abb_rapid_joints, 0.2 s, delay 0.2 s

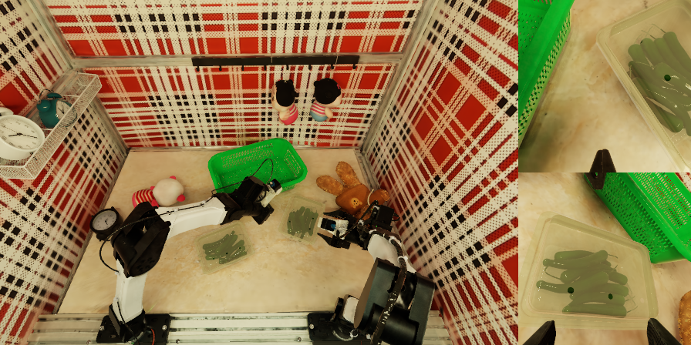R joints -26 74 33 -24 -55 -96, 282 -284 112, 57 64 -52, 81 -33 49, 69. L joints -48 117 83 -12 3 4, 361 -99 94, 41 -54 -73, -80 -61 -1, 0. Camera -122 -65 877, 64 0 -77, -1 -100 -1
T_ROB_R: MoveAbsJ [-25.7,73.8,33.0,-24.3,-55.3,-95.6], vmax, fine, tool0;
T_ROB_R: g_MoveTo 69.1;
T_ROB_L: MoveAbsJ [-48.0,117.5,82.7,-12.2,2.6,3.7], vmax, fine, tool0;
T_ROB_L: g_MoveTo 0.0;

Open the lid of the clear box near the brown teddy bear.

T_ROB_R: MoveAbsJ [-25.9,73.9,33.5,-24.8,-55.4,-95.8], vmax, fine, tool0;
T_ROB_R: g_MoveTo 69.4;
T_ROB_L: MoveAbsJ [-47.7,117.1,82.6,-10.0,4.4,4.4], vmax, fine, tool0;
